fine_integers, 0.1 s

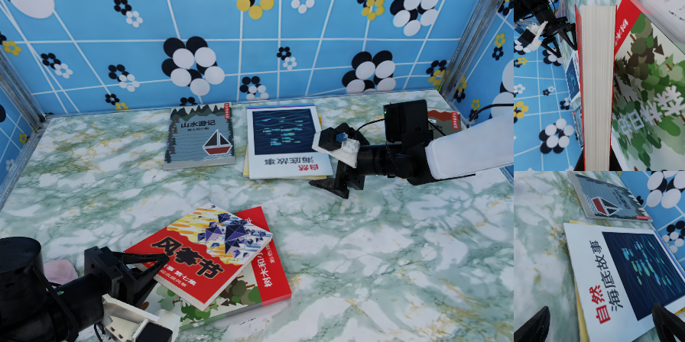R 454 -148 55, 49 73 -48, 86 -31 40, 93. L 221 142 121, 60 -65 -47, -40 28 -88, 14. Camera 21 3 542, 65 -2 -76, -7 -100 -3
45406,-14754,5481,-18717,-16648,-14308,9288,22128,14229,12105,-10082,22339,-13915,1381

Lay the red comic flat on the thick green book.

45411,-14680,5182,-18683,-16656,-14244,9320,22407,14258,12099,-9816,22052,-14086,0
